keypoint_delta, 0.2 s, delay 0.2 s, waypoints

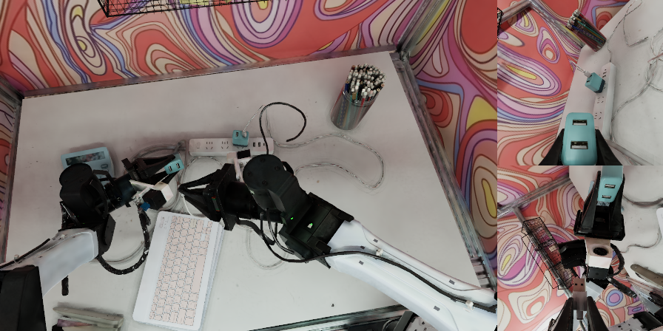R -111 541 154, -92 32 22, 18 85 -50, 14. L -173 659 250, 81 16 56, 26 77 -59, 26. Camera 792, 0 94 35, 100 0 0

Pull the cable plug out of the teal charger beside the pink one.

R505500496501511490496487505 L500502500493481517506521486
